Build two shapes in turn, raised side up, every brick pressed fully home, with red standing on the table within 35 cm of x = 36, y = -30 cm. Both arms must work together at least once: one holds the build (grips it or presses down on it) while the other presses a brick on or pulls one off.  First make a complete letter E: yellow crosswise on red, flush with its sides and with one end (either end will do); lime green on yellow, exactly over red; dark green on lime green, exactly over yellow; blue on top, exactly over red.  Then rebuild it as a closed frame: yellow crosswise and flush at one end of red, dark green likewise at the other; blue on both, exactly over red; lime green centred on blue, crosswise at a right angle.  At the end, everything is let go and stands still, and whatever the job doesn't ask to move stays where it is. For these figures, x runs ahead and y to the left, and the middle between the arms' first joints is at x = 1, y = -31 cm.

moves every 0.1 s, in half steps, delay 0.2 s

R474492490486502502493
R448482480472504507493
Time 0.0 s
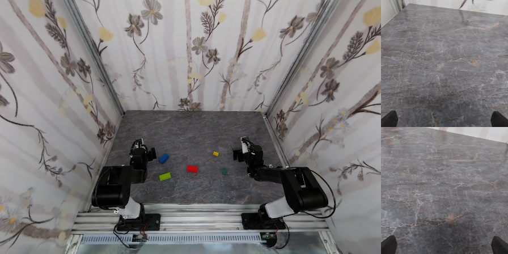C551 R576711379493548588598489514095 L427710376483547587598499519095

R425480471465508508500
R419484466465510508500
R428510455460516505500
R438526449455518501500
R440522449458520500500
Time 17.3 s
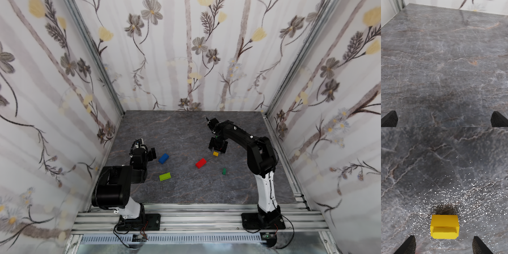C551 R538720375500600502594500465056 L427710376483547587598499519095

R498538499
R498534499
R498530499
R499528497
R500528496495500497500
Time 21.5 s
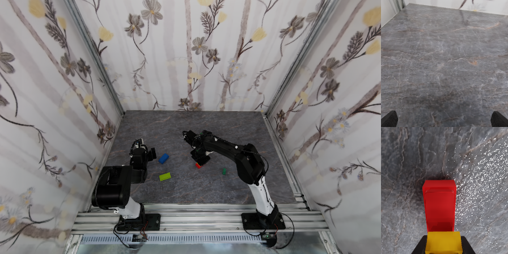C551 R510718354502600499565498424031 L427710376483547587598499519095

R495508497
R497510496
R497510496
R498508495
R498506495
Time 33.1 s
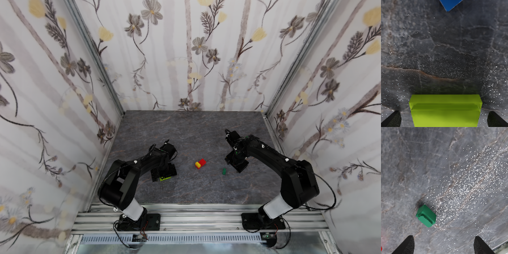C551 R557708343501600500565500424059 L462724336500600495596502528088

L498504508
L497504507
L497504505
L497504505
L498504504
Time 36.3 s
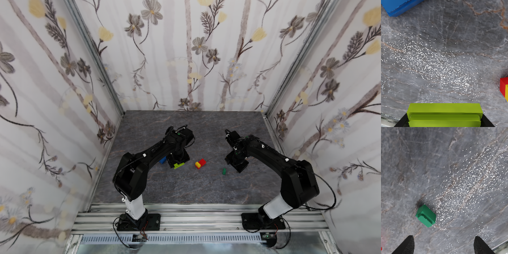C551 R557708343501600500565500424059 L484702349499600497588502547062

L567494514498488499490
L568492515496486498490
L584490524498484499490
L563494512498490499490
L555498506496486500490
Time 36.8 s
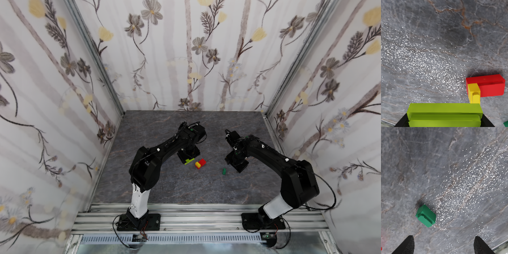C551 R557708343501600500565500424059 L499702356500600499584501554062

L548498505495484502490
L545496508496486500490
L537510502496484500490
L528518491495484502490
L526514492496486500490
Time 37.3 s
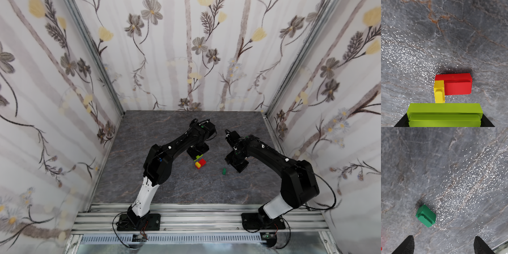C551 R557708343501600500565500424059 L509703360500600499579501561062

L520518494496492498490
L514516493
L512518494
L510522494
L511524492
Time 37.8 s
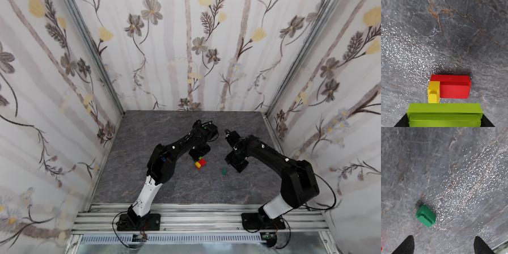C551 R557708343501600500565500424059 L510707360499600498575502566062

L513522495
L513522495
L513518495
L512514493
L511510492
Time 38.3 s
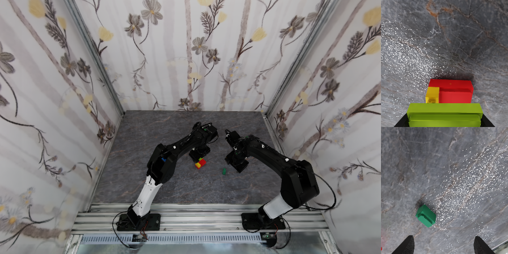C551 R557708343501600500565500424059 L510710360499600498575502566062

L509508491
L509508491
L509506491
L509506491
L506504492
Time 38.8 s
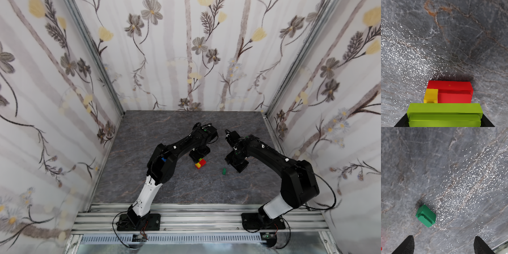C551 R557708343501600500565500424059 L511711360500600498575502566062

L504504495
hold
hold
hold
hold
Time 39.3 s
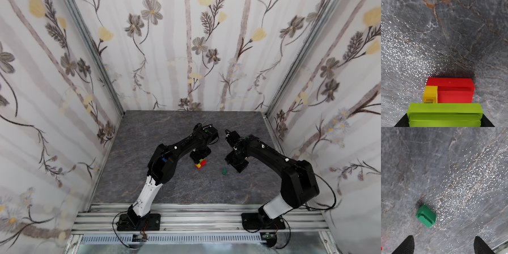C551 R557708343501600500565500424059 L512712359500600496576502565062

hold
L508500497500502500490
L515500496500504500490
L518500495
L514496498
L508490502
L505492504
L505496504
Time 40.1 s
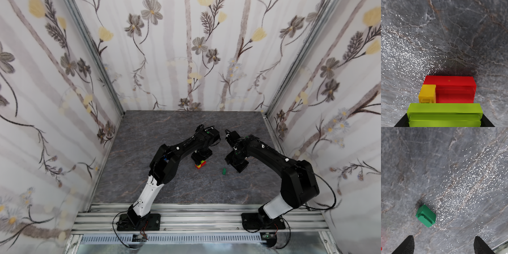C551 R557708343501600500565499424059 L514713357499600495577503564062

L505500504
L505502504
L503506504
L501508503
L499508502
L499508502
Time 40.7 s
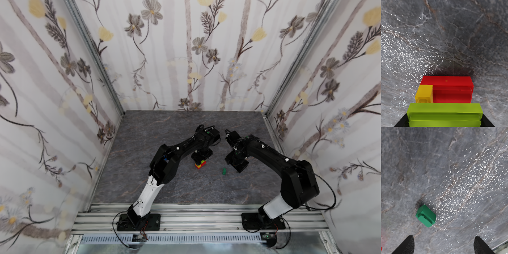C551 R557708343501600500565499424059 L514714358500600496577502564062

L500506500
L500508500
L500508500
L500508500
L500508500
L500508500
L500506500
L500508500
L500506500
L500506500
L500506500
L500506500
L499508502
L500506500
L500506500
L501508503502490501490
L502510505502480501490
L500510504500480500490
L500510504500484500490
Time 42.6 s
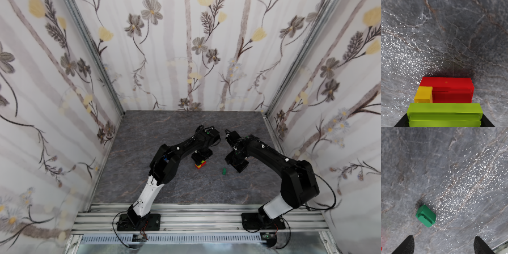C551 R557708343501600500565499424059 L514714358500600497575502566062

L504510500500506500490
L506510496500526500490
L507510494500534500490
L506510492500536500490
L504508491500524500490
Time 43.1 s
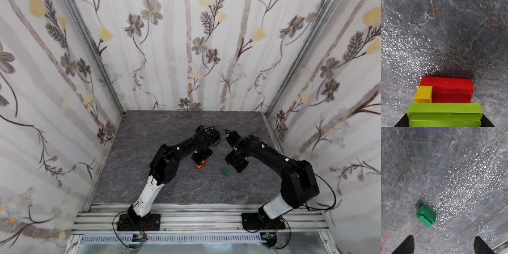C551 R557708343501600500565499424059 L515715358500600497576502565062

L505502494500514500490
L502502496500492500490
L500500500500476500490
L500502500500470500490
L500504500500470500490
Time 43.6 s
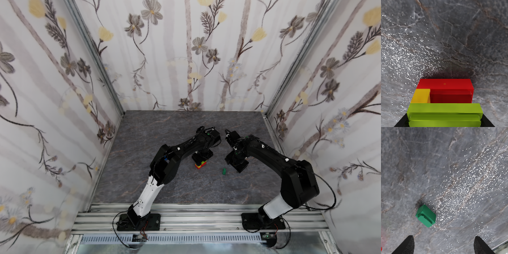C551 R557708343501600500565499424059 L515716358500600497578502562062

L502506496500494500490
L503510495499514502490
L503512493499526502490
L503512493499532502490
L499512497499510502490
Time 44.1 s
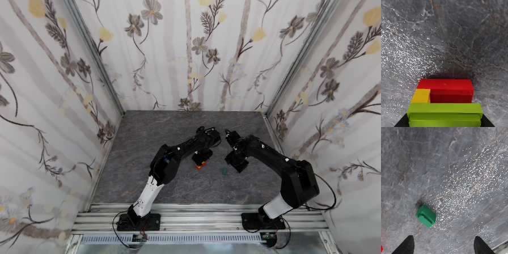C551 R557708343501600500565499424059 L515716357500600497575501566062

L496512500497488501490
L496506503497490501490
L498498504497498501490
hold
hold
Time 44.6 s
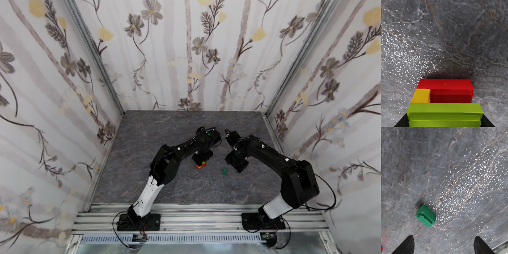C551 R557708343501600500565499424059 L515716357500600498576501565062

hold
hold
hold
hold
hold
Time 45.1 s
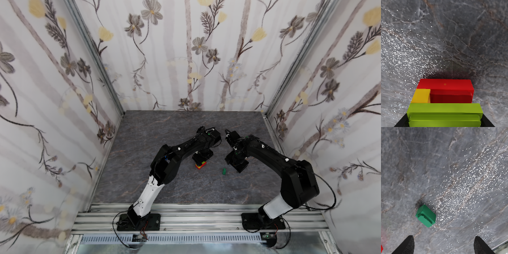C551 R557708343501600500565499424059 L515716357500600497576502564062

hold
R518500524 L499496502501500498526
R537500548 L499494502503500499526
R536500550 L499494502502500501518
R535498561 L498472504
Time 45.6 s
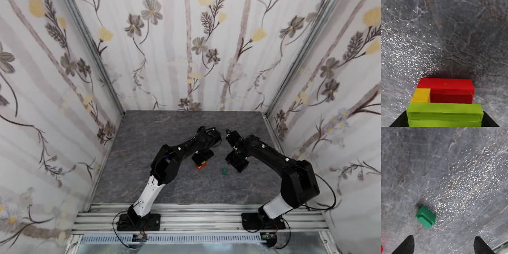C551 R560709345501600499563499423059 L516716357500600496577503564087

R538496564503492499500 L498452504
R542496575503492499500 L496434503
R549498579502494501500 L492438498
R553498576500494500500 L488450492
R550498572500492500500 L485462490
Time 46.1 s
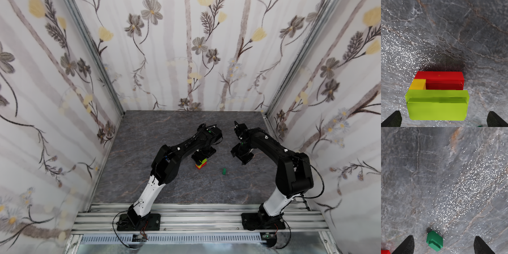C551 R569709358501600500562499422059 L517709359502600498577500564087

R547498573500492500500 L499472488499514502500
R548498571500492500500 L511482485498526499500
R539500558500492500500 L516488485498530499500
R531500546498492499500 L539492479499536497500
R524500538498492499500 L563492470502542496500
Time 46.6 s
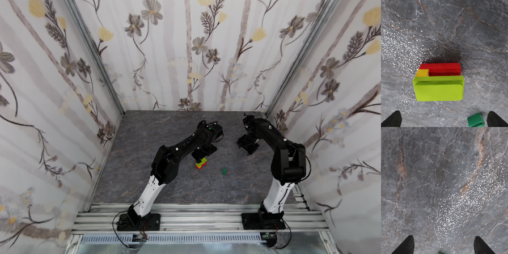C551 R580709373501600501562500422059 L518705358502600496582501558087

R519500531 L560492471502536496500
R515502525 L563498466502538496500
R513502519 L562502467501538498500
R511502519 L554502475501534498500
R506502516 L556512476502538496500
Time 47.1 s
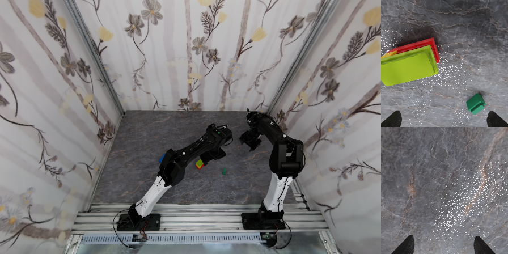C551 R584708378501600500564499423059 L531706353504600496593498536087

R504502511 L552516469502540496500
R502502510 L541510475503534495500
R502502510 L539510479506538492500
R502502510 L538508485507540490500
R502504510 L533504491507534490500
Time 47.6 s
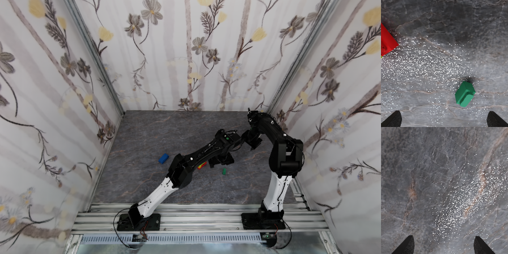C551 R585708378501600500565499424059 L541711348506600495599495514087

R501504507 L533500496508538488500
R500502504 L530506497506540492500
L526510497505536494500
R500498504 L519508498511572496500
L511498496515608496500
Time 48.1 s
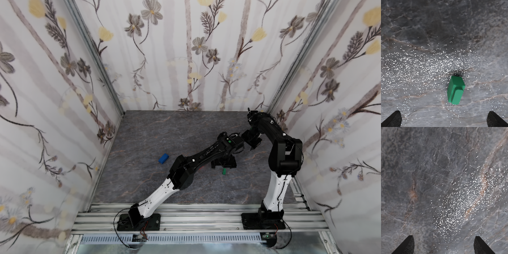C551 R585709379501600500565499424059 L546714346509599494599491492087

L512488499519640493500
L511486501521656492500
L510486502521664492500
L508488502523668493500
L508488502523670493500
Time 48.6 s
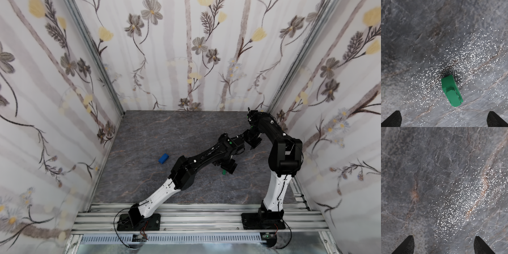C551 R585708380501600500565499424059 L546715345507600495566492426087

L508488502523670493500
L508494502518624495500
L508500502512578497500
L509506500508540497500
L511510501505520498500
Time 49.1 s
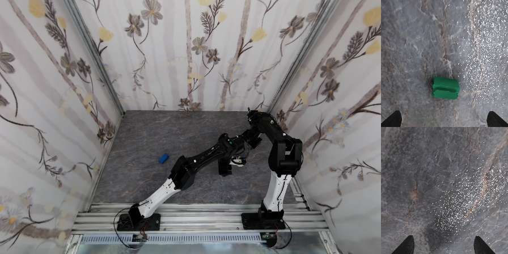C551 R585709380501600500565499424059 L546715344506600497487497401087

L511512501504510500500
L511510501503506499500
L511504501504504497500
L513492502504502495500
L513486502505502494500
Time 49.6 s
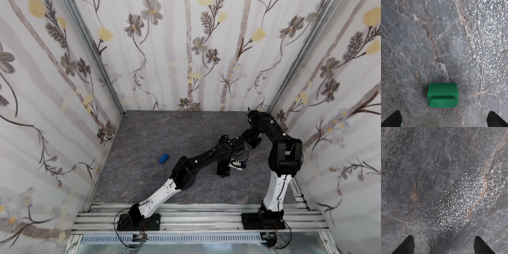C551 R585709380501600500565499424059 L546719344504600495479496402087

L513486502505502494500
L511486501504502495500
L508486502504502495500
L506486501
L504486502
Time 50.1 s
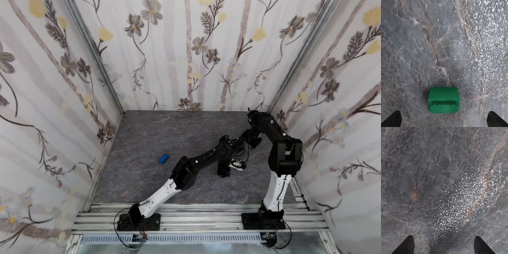C551 R585709380501600500565499424059 L547719344505600496479497402087

L501486503
L499486502
L501482503
L502482501
L502486501
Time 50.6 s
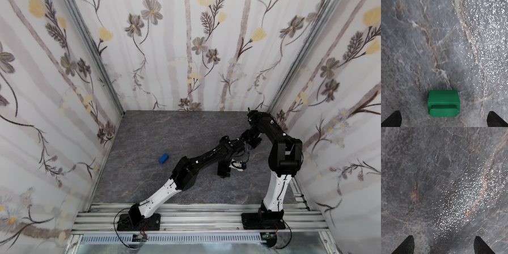C551 R585709380501600500565499424059 L547720344505600497478498402087

L502490501
L500496500
hold
hold
L505508498499500497468
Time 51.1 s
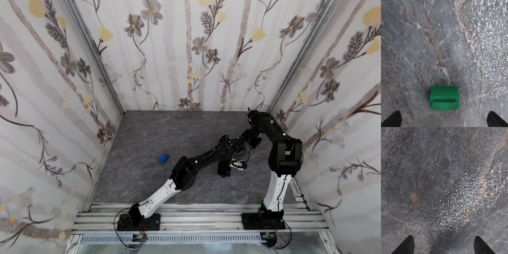C551 R585709380501600500565499424059 L547718344506600498478499402087

L512516499500500496468
L514520498498500495483
L519520498499500493500
L515516496498500495500
L512520494
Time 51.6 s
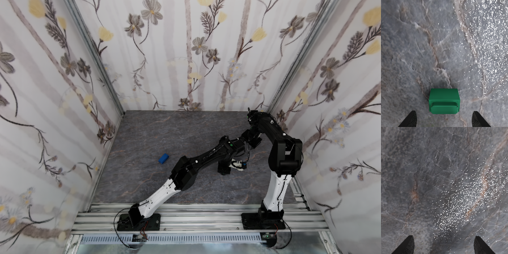C551 R585709380501600500565499424059 L548719344507600498478500402056

L509520495
L507526494
L503526493
L505516494
L509506495
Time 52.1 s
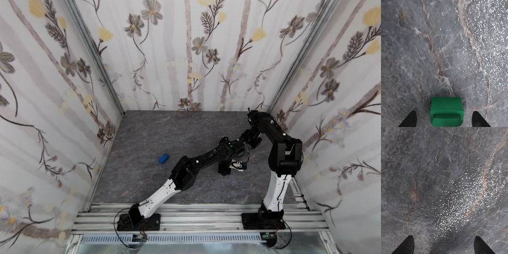C551 R585709380501600500565499424059 L548723344507600498478499403056

L509502495
L507502494
L507502494
L505502494
L503502495
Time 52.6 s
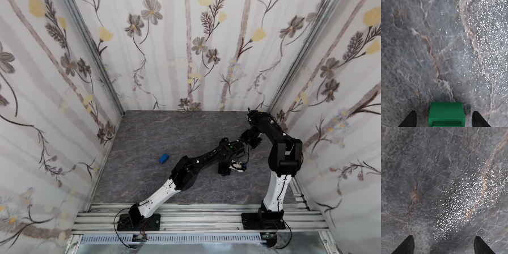C551 R585709380501600500565499424059 L549723344508600498478500403056

hold
hold
hold
hold
hold
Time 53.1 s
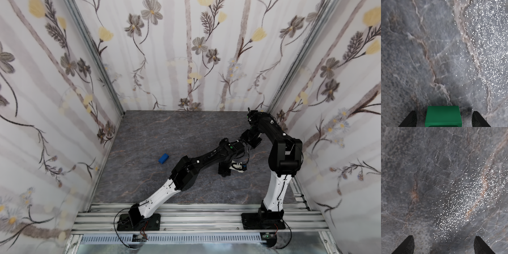C551 R585709380501600500565499424059 L549724343509600497477499403056

L499500502500498500464
L499500502500500500464
L499500502500500500481
L497502501500500500490
L497502501500500500490
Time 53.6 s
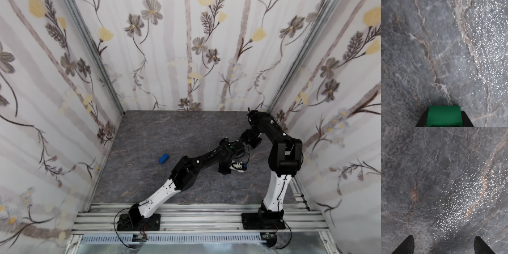C551 R585709380501600500565499424059 L549723343509600497478499402030

L499500502500500500490
L502474501501500498490
L502450501502500496490
L504440502503500493490
L500446500503500495490
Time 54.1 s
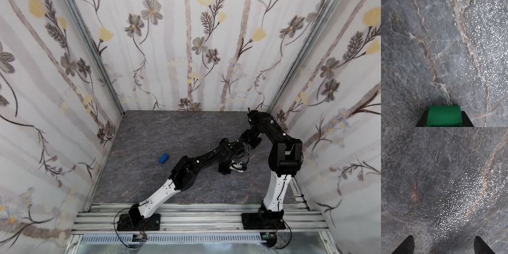C551 R585709380501600500565499424059 L550721344510599497478500402030

L475452501501486498490
L455456507499470502490
L431462510498460504490
L422464525501454503490
L437478530502460501490
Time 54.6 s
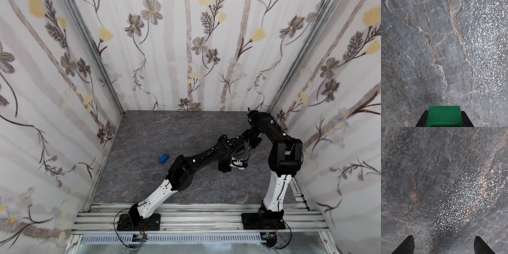C551 R585709380501600500565499424059 L545711342511599498486499401030

L437484534504460500490
L434490531504460502490
L442494524503466504490
L440486529505464503490
L432484532506460501490
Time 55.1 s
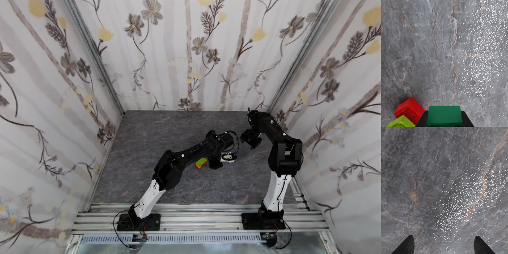C551 R585709380501600500565499424059 L530707345509600498511497401030

L438490524504466502490
L441488527504462502490
L445488527505458503490
L446496521503452504490
L449500520503448504490
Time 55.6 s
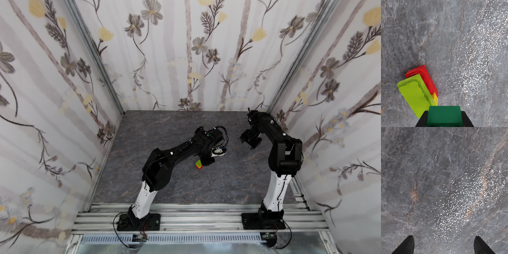C551 R585709380501600500565499424059 L519703348510599501533498406030

L461506521503446504490
L468512520503446504490
L478526518505460504490
L482534516505474504490
L488536516505486503490
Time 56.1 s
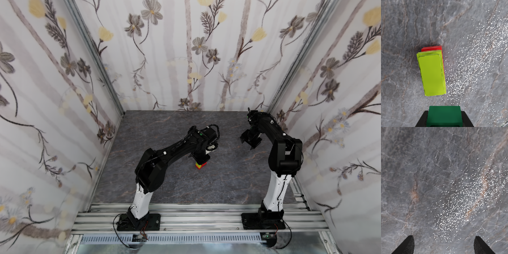C551 R585709380501600500565499424059 L512703350509600503559498419030

L492528516505492503490
L494522517506494501490
L496520518506496501490
L493520514505496503490
L493518514505496503490
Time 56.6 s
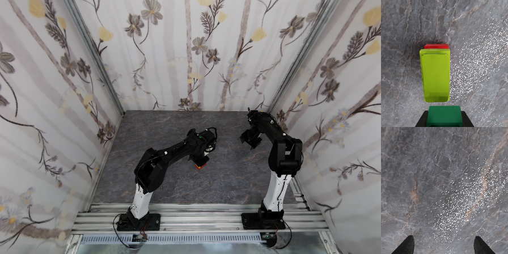C551 R585709380501600500565499424059 L512708350508600504563498422030

L493518514505496504490
L491516514505496504490
L491516514505498504490
L490518511505498504490
L490516511504498506490
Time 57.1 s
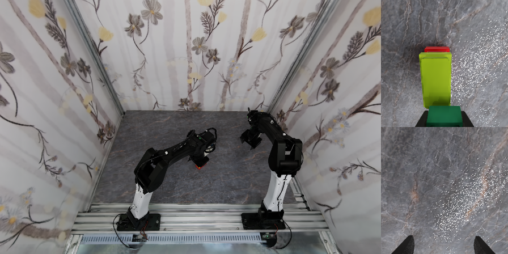C551 R585709380501600500565499424059 L512709350509599505563498422030

L490514511504498506490
L491510514505498504490
L492510512503498504490
L492510512503498504490
L490510511502498505490
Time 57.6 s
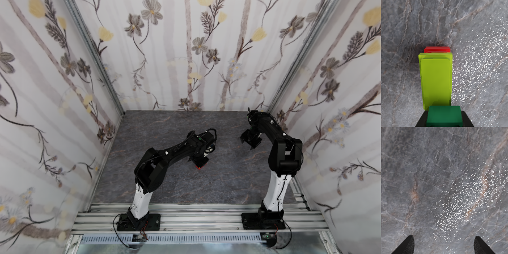C551 R585709380501600500565499424059 L512710350509599505563498422030

L491510509502498505490
L495510506
L496510503
L499510502
L500510500
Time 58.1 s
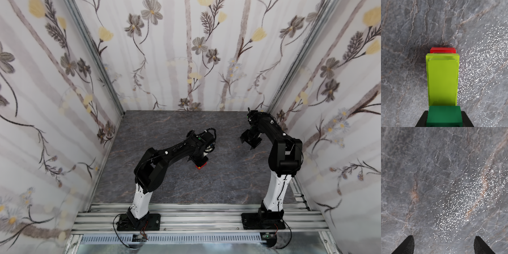C551 R585709380501600500565499424059 L511710351508599507564500423030

L500510500
L500508500
L500508500
L500504500
L500504500
L500504500
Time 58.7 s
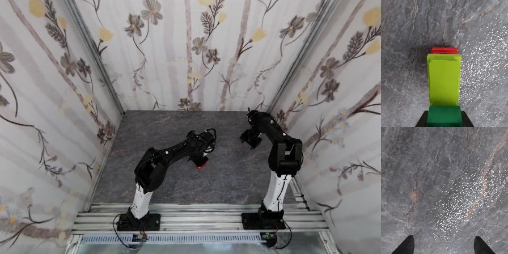C551 R585709380501600500565499424059 L511710352507600507564500423030

L500504500
L500504500
L500504500
L500504500
L498504499
L498504499
L499504497
L503506504500490500490
L507510508500480500490
L507510508500480500490
L505508504500482500490
L502508501499504502490
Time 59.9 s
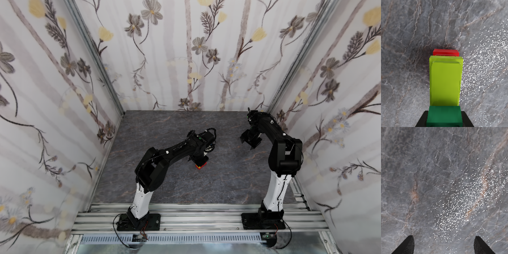C551 R585709380501600500565499424059 L512711353507600507568500427030

L500502500502526501490
L498500499502534501490
L498500499502536501490
L496500498500524500490
L496500498500514500490
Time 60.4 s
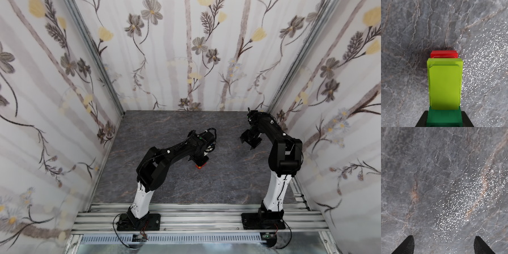C551 R585709380501600500565499424059 L511712353507600506562500422030

L496500498500492500490
L496500498500474500490
L496502498500470500490
L496502498500470500490
L495506496501494503490
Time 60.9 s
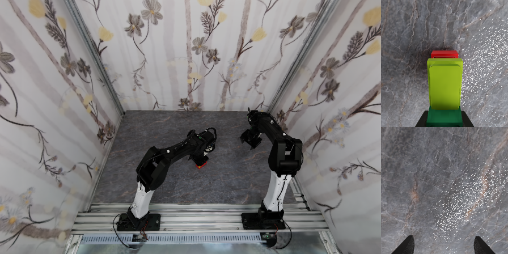C551 R585709380501600500565499424059 L511712353508600506565500424030

L493508492501514503490
L493510492501526503490
L494512490501532503490
L495512491501510503490
L494510490499486502490
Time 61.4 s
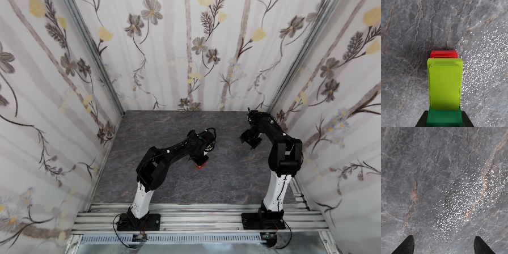C551 R585709380501600500565499424059 L512712354508599506563500422030

L495504491499488502490
L497498492499498502490
L497498492
L498498490
L498498490
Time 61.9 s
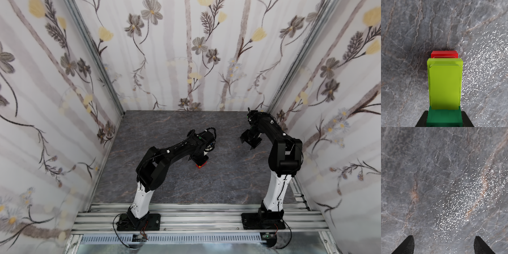C551 R585709380501600500565499424059 L512712354508599507565500424031

L497498492
L497498492
L497498492
L497498492
L498498495
L497498496
L497498496
L497498496
L497498496
L497498496
L497498496
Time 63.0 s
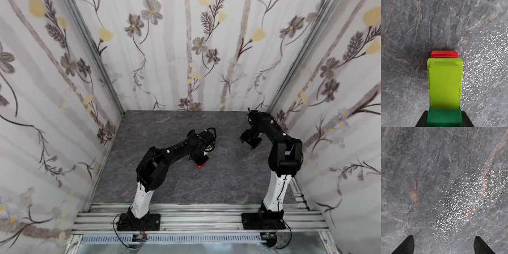C551 R585709380501600500565499424059 L512712354508599507564500423031

L497498496
L497498496
L497498496
hold
L498496499500500500540
L502494501500500500540
L504456502500500500540
L511416510503500495519
L517402515506500492512
L518410513506500492500
